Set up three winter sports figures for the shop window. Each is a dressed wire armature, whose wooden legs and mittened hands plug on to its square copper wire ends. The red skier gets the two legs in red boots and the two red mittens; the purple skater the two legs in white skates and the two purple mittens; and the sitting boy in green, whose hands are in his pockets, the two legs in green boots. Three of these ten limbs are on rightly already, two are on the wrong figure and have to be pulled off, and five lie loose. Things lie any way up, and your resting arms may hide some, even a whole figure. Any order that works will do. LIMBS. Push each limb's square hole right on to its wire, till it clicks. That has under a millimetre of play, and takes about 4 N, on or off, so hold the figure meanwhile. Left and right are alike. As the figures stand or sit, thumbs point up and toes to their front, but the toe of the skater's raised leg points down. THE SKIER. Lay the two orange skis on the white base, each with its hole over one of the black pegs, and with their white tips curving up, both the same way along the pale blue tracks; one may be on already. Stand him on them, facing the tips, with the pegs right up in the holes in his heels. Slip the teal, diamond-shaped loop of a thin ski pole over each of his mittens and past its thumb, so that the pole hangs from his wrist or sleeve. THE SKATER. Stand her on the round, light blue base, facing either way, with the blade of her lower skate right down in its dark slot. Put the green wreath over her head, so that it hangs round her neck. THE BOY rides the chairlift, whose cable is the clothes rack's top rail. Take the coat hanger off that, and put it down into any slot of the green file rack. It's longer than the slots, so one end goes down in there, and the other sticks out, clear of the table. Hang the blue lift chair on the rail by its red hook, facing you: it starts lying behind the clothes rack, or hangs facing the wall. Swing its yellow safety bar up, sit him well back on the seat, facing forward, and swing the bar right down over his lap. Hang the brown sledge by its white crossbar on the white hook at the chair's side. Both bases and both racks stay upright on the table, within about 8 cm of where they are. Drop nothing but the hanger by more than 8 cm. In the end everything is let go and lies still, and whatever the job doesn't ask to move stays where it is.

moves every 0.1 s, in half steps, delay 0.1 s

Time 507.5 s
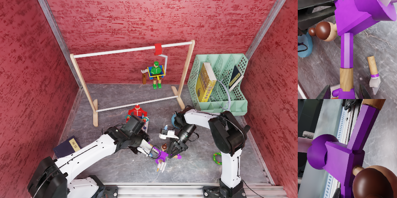C551 R530700319441542431482576562014 L506692332554581520447552433036

hold
hold
hold
hold
hold
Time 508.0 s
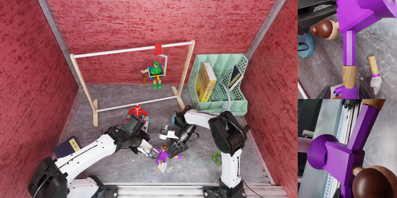C551 R531701318442543431482576562014 L506692333555581521448552433036

hold
L489486493
L477468490
L454446481496498502500
L438430480494496503500
R502498496506496501490 L419444482485486507500
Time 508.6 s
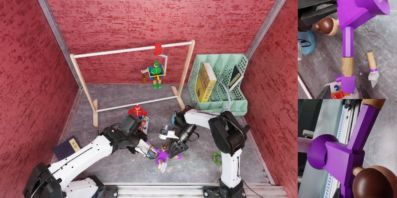C551 R531700318442543431482576562014 L502687332555581523449553433036

R505494490514492501490 L406474478477476512500
R514488483528484503490 L400508474466470517500
R519482476538478504490 L405522470460466518500
R523486472546474503490 L415522471460466516500
R525494474548474501490 L422518472460464516500
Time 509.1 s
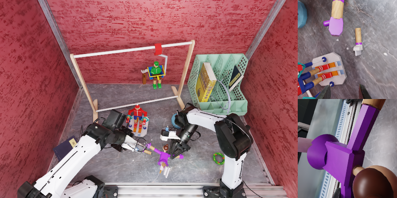C551 R532697316446550433476567570014 L484683331545587523460542419036

R529500477550474499490 L434520475458462516505
R528504481550474499490 L442524480456462518505
R528506485550474499490 L468538495454466521506
R525508489550474499490 L489548507453470525500
R527508493550474499490 L536558522461486524500
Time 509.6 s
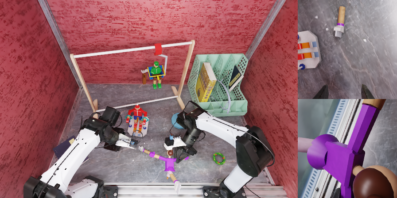C551 R538692310456569443463544582014 L474689330531594510476518405043

R527508495552474499490 L571562529471498523500
R526508499552476499490 L600562526484510516500
R524508502553476497490 L612562528495512514500
R521508506553476497490 L605558517501512508500
R519508512553476497490 L597558512504510504500
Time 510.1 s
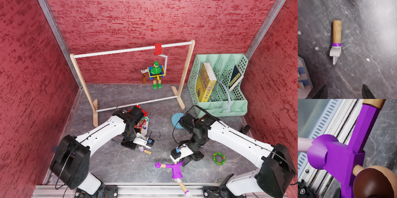C551 R544690307464584460448518584014 L491703333519598494467500406044

R518506516553476497490 L563548509
R516504520554478500490 L537540510
R514502524554478500490 L515524510
R511498527554478500490 L501518506498496504500
R508494535556478500490 L494518497493496505500
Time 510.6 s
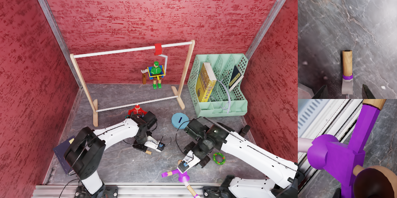C551 R549688305470594482435494576014 L502710335520598496462504407044

R504492539556480500490 L491518493493498507500
R502486540556480500490 L491516491493498507500
R497482544558480502490 L491516491493498507500
R495476548558482502490 L491514491493498507500
R493470552560484504490 L493510491493498505500
